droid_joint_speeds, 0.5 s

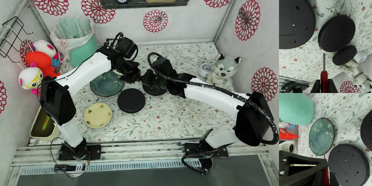R joints 44 80 58 -17 -1 60, 294 -12 202, 57 57 -59, -1 -71 -70, 9. L joints -38 101 92 -56 14 -102, 305 15 190, 18 -44 -88, 83 -41 38, 12. Camera -198 -1 832, 55 1 -84, -1 -100 -2

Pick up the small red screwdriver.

[0.00, 0.00, 0.01, 0.00, 0.00, 0.00, 1.00, 0.02, -0.03, 0.04, -0.07, 0.02, 0.02, 0.70]
